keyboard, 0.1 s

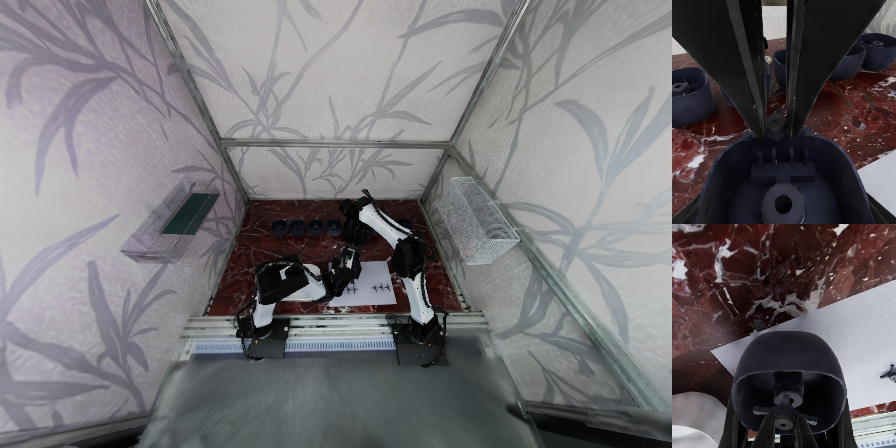R 90 734 456, -6 99 -14, 93 1 -36, 10. L 80 781 422, 36 30 88, 93 1 -38, 84. Camera 867, 2 78 63, 100 -2 0

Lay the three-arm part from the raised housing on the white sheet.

R> d3 i1 q6 j1 x6 L> a9 r4 s10 x7
